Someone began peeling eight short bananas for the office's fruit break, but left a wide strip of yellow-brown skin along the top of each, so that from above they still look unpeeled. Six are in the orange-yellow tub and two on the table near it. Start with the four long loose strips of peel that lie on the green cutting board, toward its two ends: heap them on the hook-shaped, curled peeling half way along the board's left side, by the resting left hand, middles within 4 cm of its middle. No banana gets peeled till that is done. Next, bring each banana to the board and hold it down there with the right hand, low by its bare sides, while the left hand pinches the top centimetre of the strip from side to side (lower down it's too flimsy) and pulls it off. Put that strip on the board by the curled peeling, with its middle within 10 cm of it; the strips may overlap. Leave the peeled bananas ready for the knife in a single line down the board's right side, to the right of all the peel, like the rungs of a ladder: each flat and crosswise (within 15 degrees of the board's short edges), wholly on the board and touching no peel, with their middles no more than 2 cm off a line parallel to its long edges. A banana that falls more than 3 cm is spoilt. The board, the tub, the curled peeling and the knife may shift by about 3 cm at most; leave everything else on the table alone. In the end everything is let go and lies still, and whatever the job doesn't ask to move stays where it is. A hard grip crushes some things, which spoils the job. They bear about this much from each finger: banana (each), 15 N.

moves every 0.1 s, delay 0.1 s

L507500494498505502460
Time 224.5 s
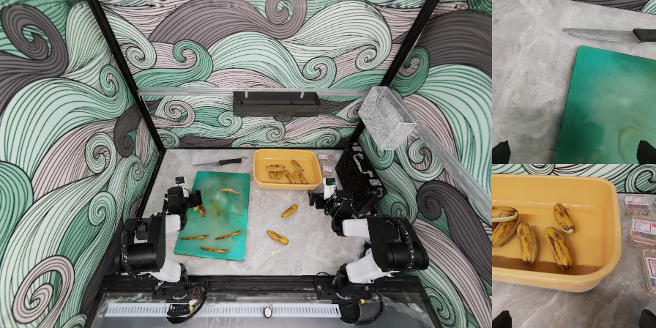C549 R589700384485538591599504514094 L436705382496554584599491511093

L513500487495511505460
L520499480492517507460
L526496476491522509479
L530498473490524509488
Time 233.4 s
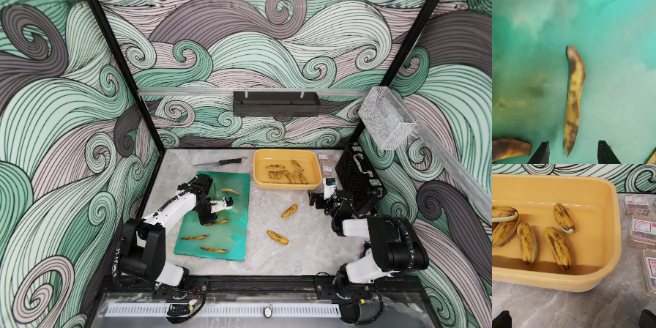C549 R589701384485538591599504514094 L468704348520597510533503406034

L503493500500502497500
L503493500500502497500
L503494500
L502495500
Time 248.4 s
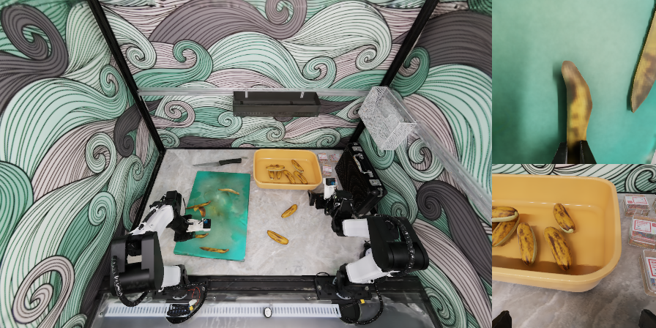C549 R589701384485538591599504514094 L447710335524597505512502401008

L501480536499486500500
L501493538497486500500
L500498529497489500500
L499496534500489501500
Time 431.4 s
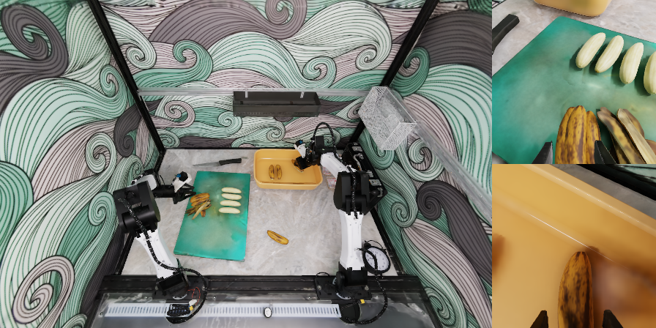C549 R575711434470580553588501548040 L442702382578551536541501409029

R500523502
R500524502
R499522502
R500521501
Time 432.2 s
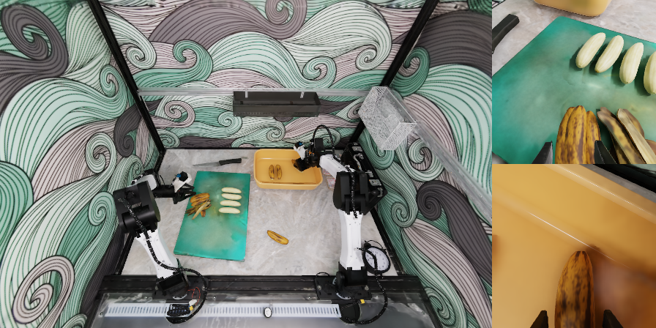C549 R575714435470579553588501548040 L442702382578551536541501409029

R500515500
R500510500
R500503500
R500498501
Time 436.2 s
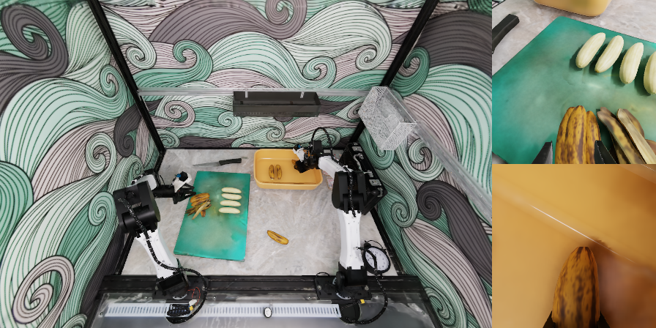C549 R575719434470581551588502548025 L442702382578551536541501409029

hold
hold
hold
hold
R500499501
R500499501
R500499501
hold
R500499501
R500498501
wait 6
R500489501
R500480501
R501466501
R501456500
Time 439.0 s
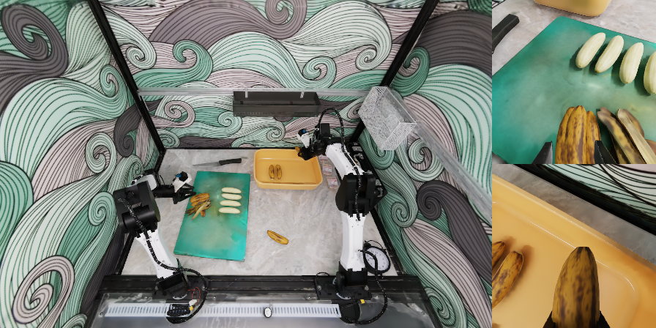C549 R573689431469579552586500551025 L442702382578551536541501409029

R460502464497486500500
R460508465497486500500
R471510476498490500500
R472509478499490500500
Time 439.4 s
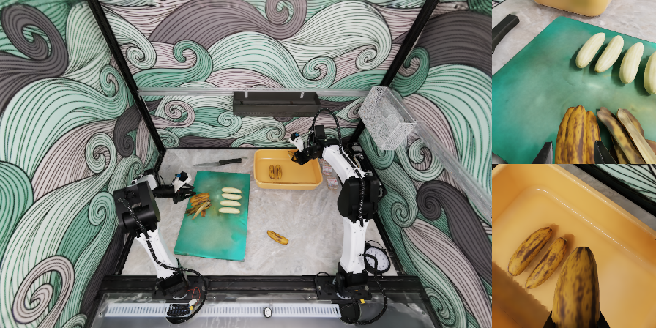C549 R561688419462581545578502562025 L442702382578551536541501409029

R471507478501489501500
R466507472500488501500
R470505478501490501500
R469504479501489501500
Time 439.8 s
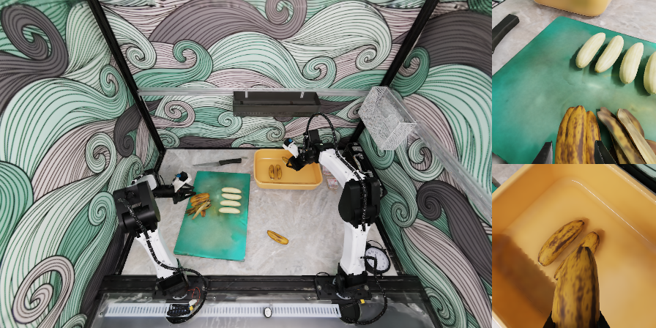C549 R553688411458581541572502570025 L442702382578551536541501409029

R469505477501489501500
R466508472500488500500
R471508477500490500500
R470507477500490501500
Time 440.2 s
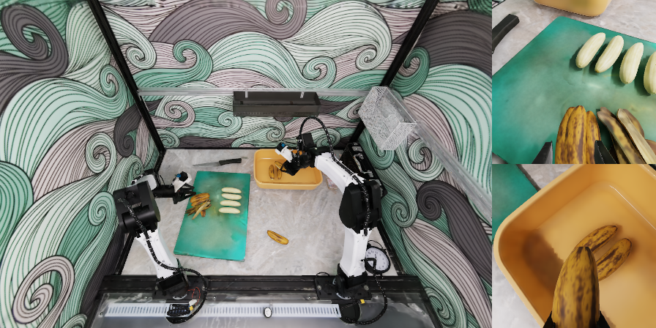C549 R544688403454581537564502577025 L442702382578551536541501409029

R470507475500489501500
R467508470500488501500
R472507476500490501500
R471507476500490501500
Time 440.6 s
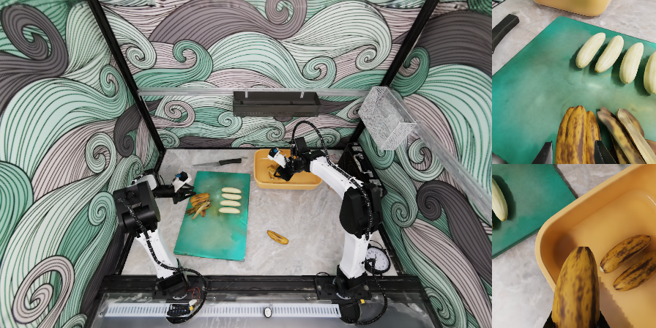C549 R536687394450580532555501583025 L442702382578551536541501409029

R471507476500490501500
R466509470499488500500
R472509475499490500500
R472508474499490500500
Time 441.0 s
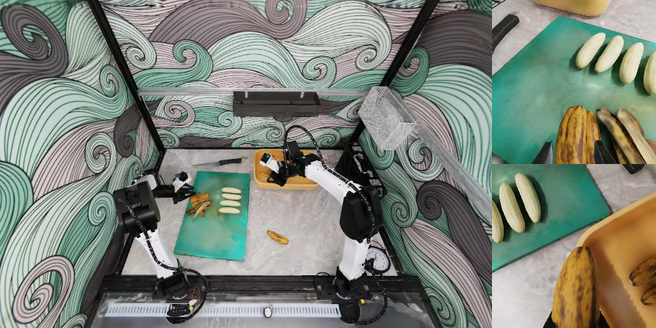C549 R527687387447580527546501589025 L442702382578551536541501409029

R472509473499490500500
R468509469499488500500
R473509474499490500500
R473509474498490500500
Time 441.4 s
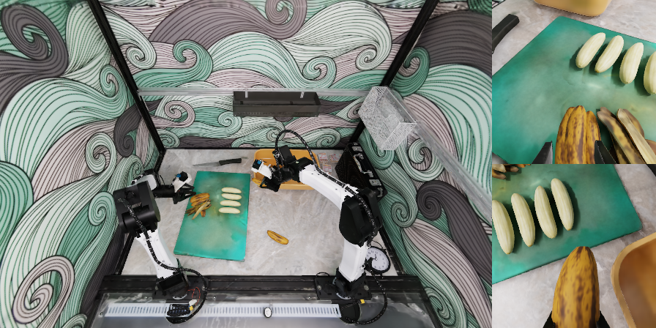C549 R518687378444580521537501593025 L442702382578551536541501409029

R473509473498490500500
R469509469498489500500
R473509473498490500500
R474509472498490500500
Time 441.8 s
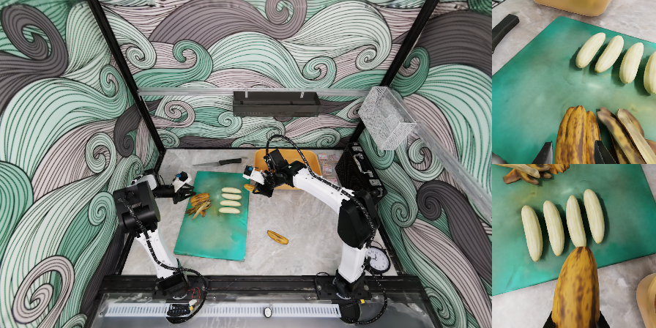C549 R509687370442580515527501596025 L442702382578551536541501409029

R474509472498490500500
R469509469499489499500
R473509473499490499500
R473509474498490499500
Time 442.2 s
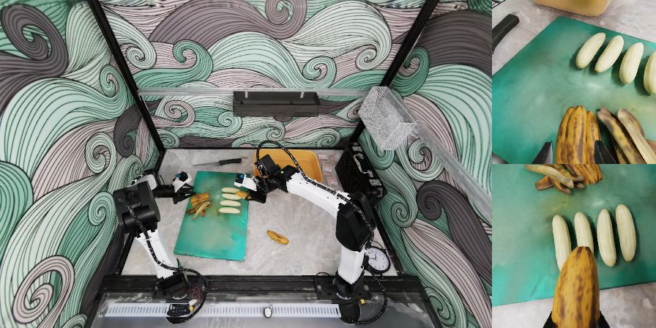C549 R501687361441580509516501599025 L442702382578551536541501409029

R472509475498490499500
R467509472498489499500
R472514476497491499500
R472521474496490497500
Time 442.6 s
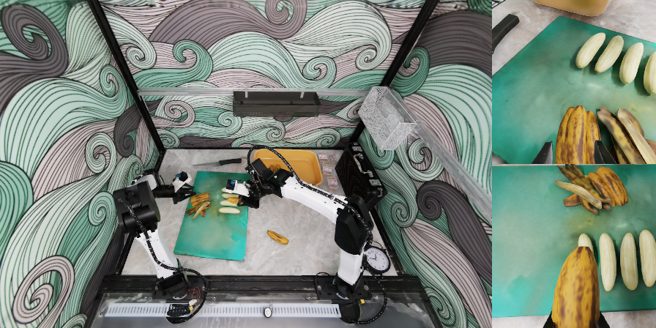C549 R492683353438578505506498600025 L442702382578551536541501409029

R473525474496490496500
R467525470496488496500
R473523474497490496500
R478534478496492496500
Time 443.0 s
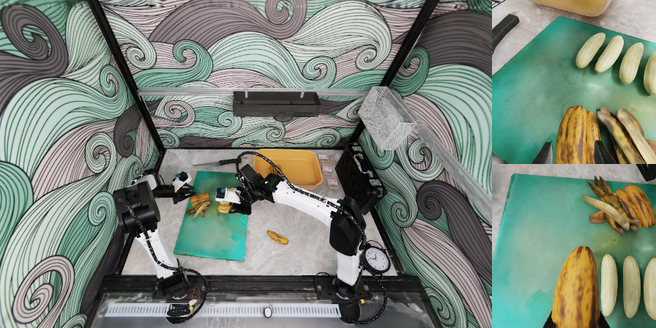C549 R484684345438578498495499600025 L442702382578551536541501409029

R483547483496494496500
R483556484496494496500
R488567487497495496500
R492571490497496497500
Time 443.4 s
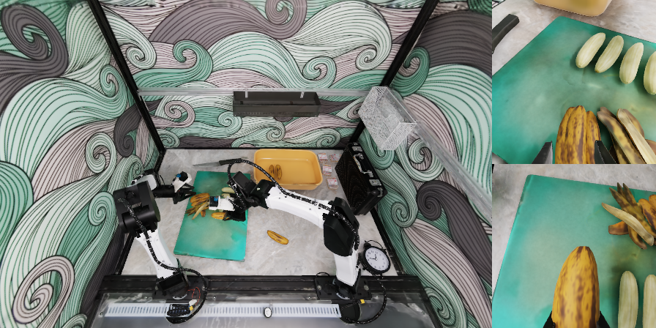C549 R480692340439579494490500600025 L442702382578551536541501409029

R496566496498498498500
R496554499
R496544500
R497538499
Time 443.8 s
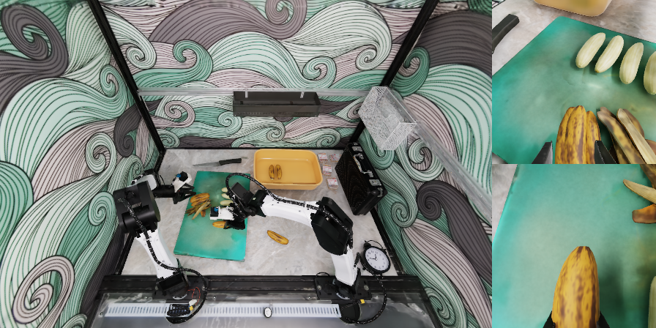C549 R480705339440580494489500599025 L442702382578551536541501409029

R499538498
R501540496497499497500
R503541496497499497500
R503536496497499497500
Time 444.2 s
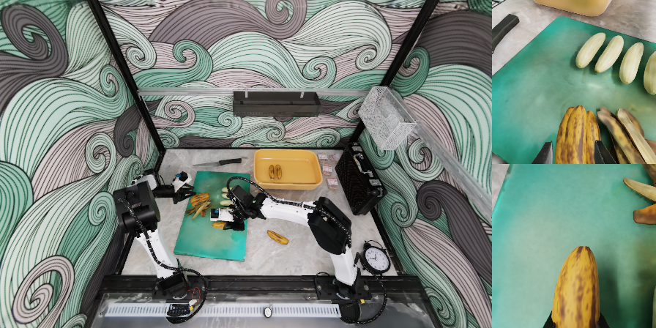C549 R480708340438579494489499599025 L442702382578551536541501409029

R503532495497499496500
R502528496497499497500
R502528496497499496500
R502528496496499496500
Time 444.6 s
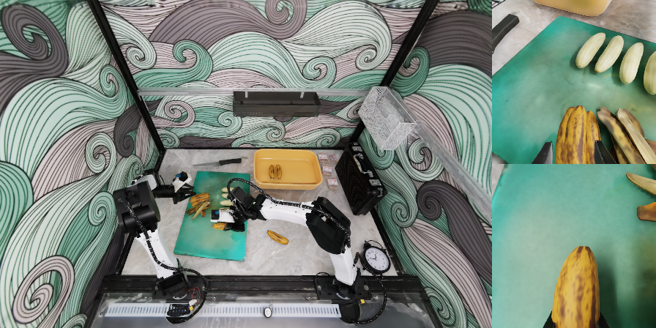C549 R480709340438578495489498599025 L442702382578551536541501409029

R503528495496499496500
R503524495497499496500
R502514496
R500504498499500500517 L505494492500501500500
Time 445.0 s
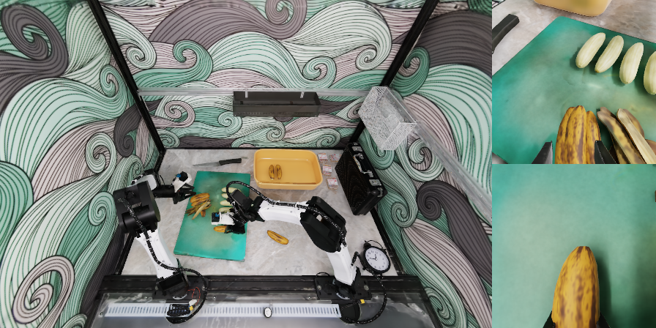C549 R481716339441581492489502599025 L442702382578551536541501409029

R499500499500500501517 L509488484500503500500
R500495499500500500511 L516485471500504499500
R501492498 L519479464502505500500
R502487498 L522476460503506501500
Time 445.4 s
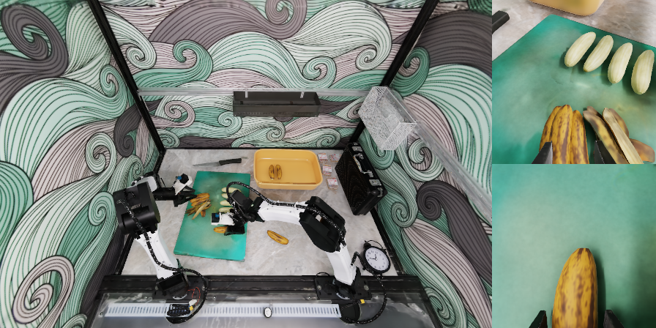C549 R480716339440580492488501599042 L445701375579551533540497408029

R502482498499499503500 L523481459504507501500
R501476499499499507500 L524488458503508500500
R501470501499498511500 L523494456503508500500
R501471501500499510500 L517495469503506500500
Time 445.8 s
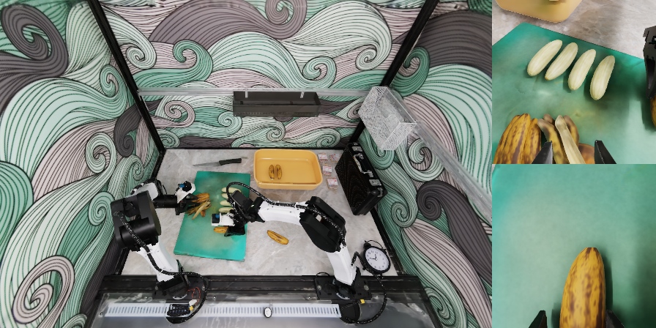C549 R481715337439578489486504599042 L451698362581551528534497406029

R504476505500499513500 L516495470504506501500
R508482506500499514500 L518495468504506501500
R512488505500498516500 L521497460504506500500
R507490507501499513500 L522501462504507500500
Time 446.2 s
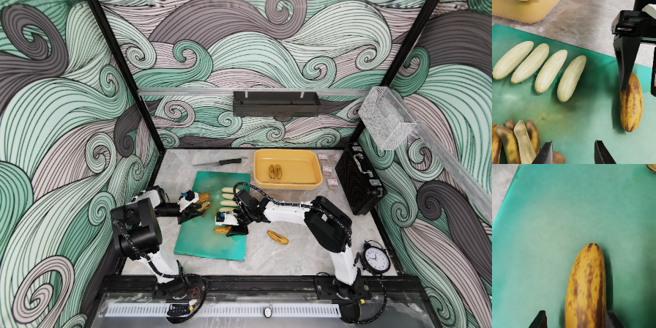C549 R484714337432572486485506599042 L457699351583550525530498405029

R502490506503499510500 L520504468503506500500
R499490505503499506500 L515504480503505501500
R498492504503500505500 L513505487504504501500
R499495504502500503500 L510506492506503501500
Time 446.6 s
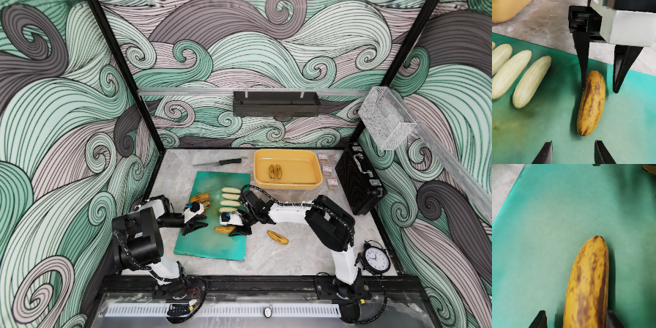C549 R484714338427567485484504599042 L462701342584550520525496403029

R500499504 L510508493505503501500
R500499504 L508505495505502501500
R501501504 L506503498505502501500
R502503503 L505502499504501501500
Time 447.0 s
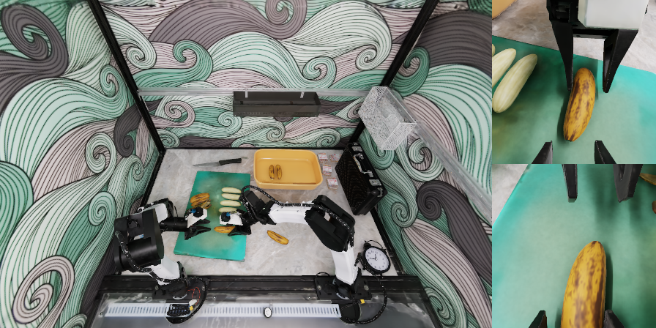C549 R484714338426566486483502599042 L465705339585550518522498402029

R502506503 L506502499504501500500
R503508502 L506503498503501500500
R503509502 L506503498503501500500
R503508502 L505502499503501500500
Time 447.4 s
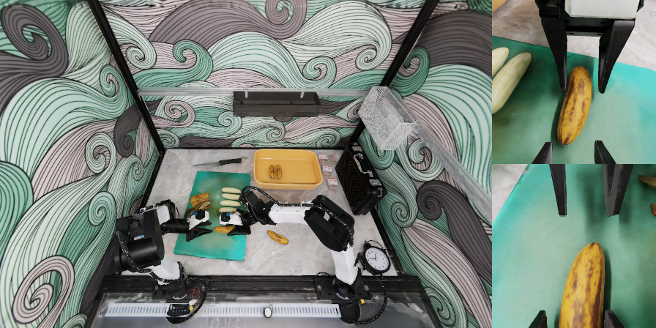C549 R484715338425565486483502599042 L466707338585550517521498402029

R503506502 L504500500503501500500
R503504502 L503498501503500500500
R503504502 L502497501
R503504502 L502497501
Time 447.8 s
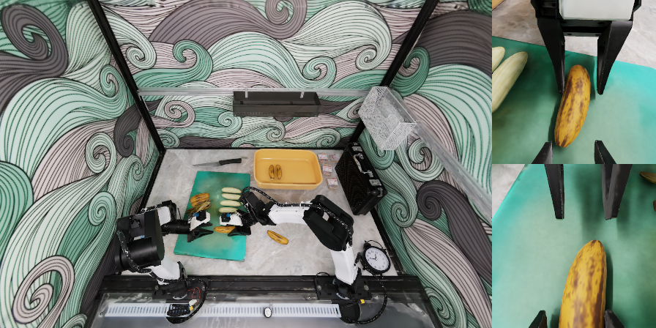C549 R484715338425565486483501599042 L467708338585551517520499402029

R503504502 L502496501
R503504502 L502496501
R503503502 L501496501
R502501502 L501497501
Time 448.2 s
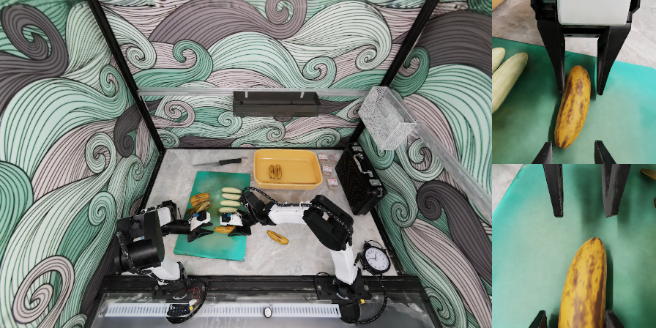C549 R484716338426566486484502599042 L467707338584551518520501402029

hold
hold
hold
hold
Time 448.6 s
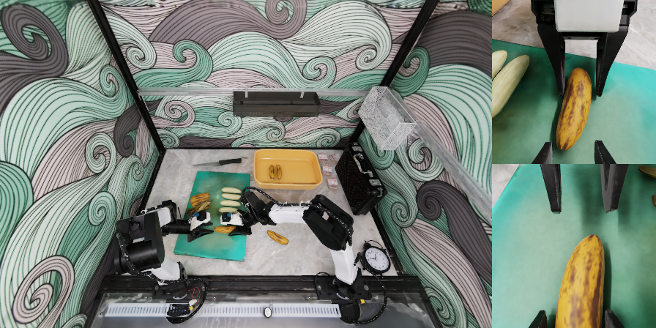C549 R484716339426566486484502599042 L467707338585550518520501402029

R500500500500500500495
R500500500500500500495
R500500500500500500495
R500500500500500500495
R500500500500500500495
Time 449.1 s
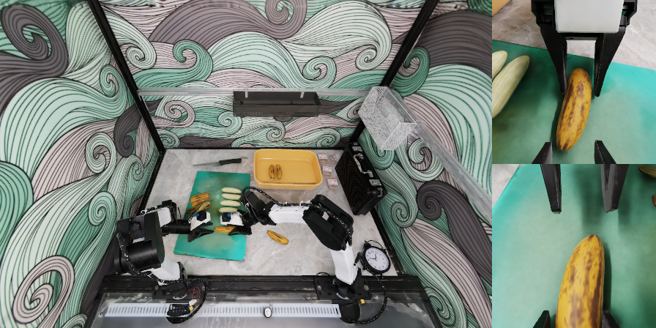C549 R484716339426566486484502599034 L467707338585550518520501402029

R500500500500500500495
R500500500500500500495
R500500499500500500495
R500500499500500500495
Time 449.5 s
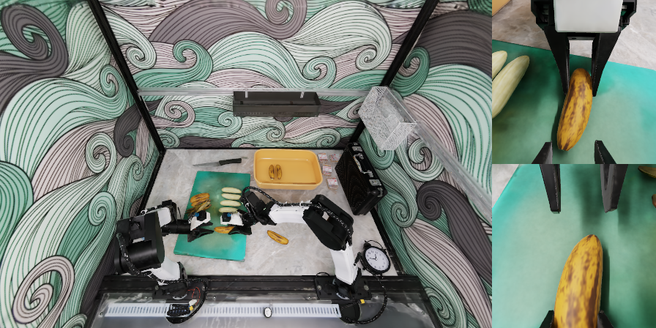C549 R484716339426566487484502599028 L467707338585550518520501402029

R500500500500500500495
R500500500500500500495
hold
hold
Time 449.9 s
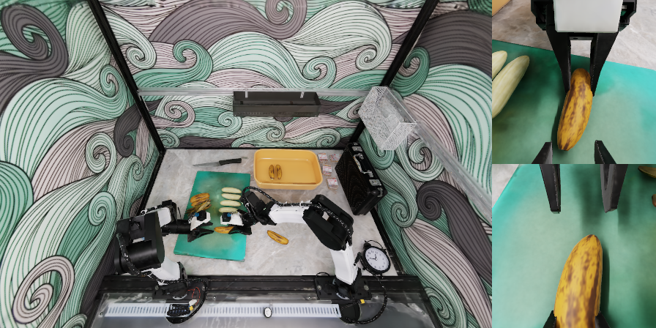C549 R484716339426566487484502599025 L467707338585550518520501402029

hold
R500500500500500500509
hold
hold
hold
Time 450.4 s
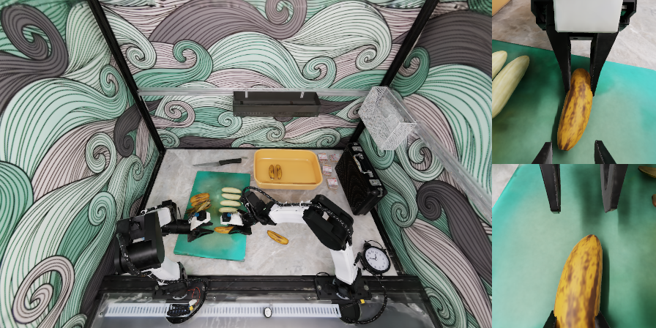C549 R484716339426566487484502599025 L467707338585550518520501402029

R500502500 L507501501500507497500
R500503500 L514502503501514495500
R500503500 L518502504501519493500
R500503500 L517501505501519493500
R500503500 L514499502502516493500
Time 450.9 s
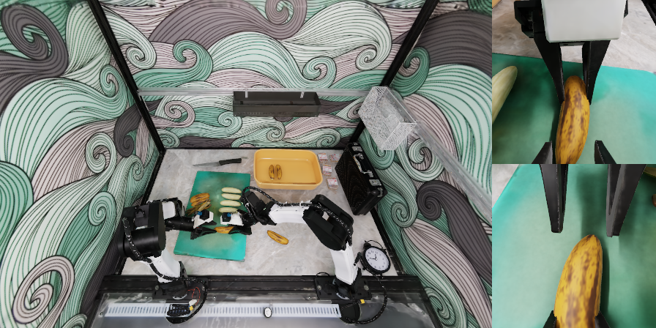C549 R484716339426566487484502599025 L472708340589546505505501400029

R500503499 L510502499501511495500
R500503500 L507504497500507496500
R500503500 L505505497499504498500
R501503500 L504506499498502498500
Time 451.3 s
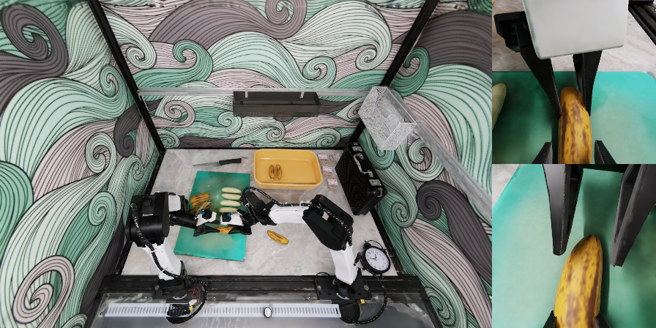C549 R484716339425565486484502599025 L475709340590543497495503400029

R501503500 L503508501
R501503500 L502510501
R501503499 L501508501
R501502500 L501506501
